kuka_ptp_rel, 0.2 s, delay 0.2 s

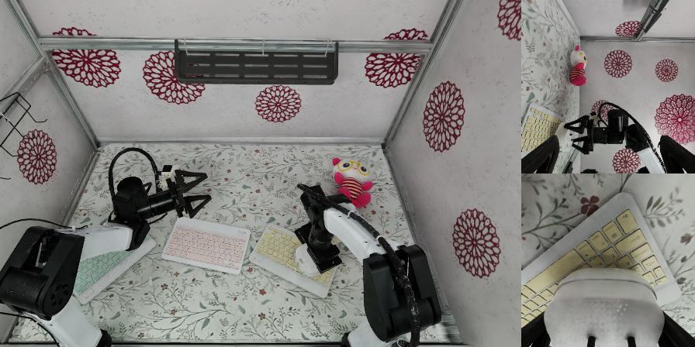R joints 15 92 62 -62 -1 79, 259 -228 63, 0 1 -100, -90 -44 0, 86. L joints -13 100 45 53 51 -89, 387 78 206, 42 -91 -1, 1 -1 100, 93. Camera -112 -71 881, 63 -1 -77, 0 -100 1

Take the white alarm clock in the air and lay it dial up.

R: PTP_REL {A1 -1.32, A2 -2.29, A3 2.24, A4 1.23, A5 -6.85, A6 -14.75}
R: GRIP(45.6)
L: PTP_REL {A1 -0.59, A2 -0.11, A3 -0.13, A4 -0.02, A5 -0.22, A6 0.04}
L: GRIP(93.4)
